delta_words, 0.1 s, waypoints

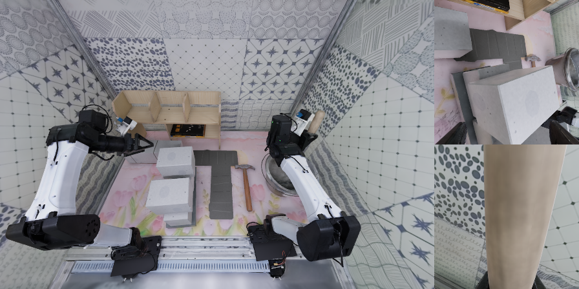R 386 427 397, 95 8 29, 30 -29 -91, 27. L -300 471 366, 62 67 40, 77 -62 -16, 71. Camera 804, 0 78 63, 100 0 0

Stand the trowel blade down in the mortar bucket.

R right 4 down 25 away 7 tipaway 7 ccw 1 tipleft 2 close 27 L up 1 tipaway 1 close 1
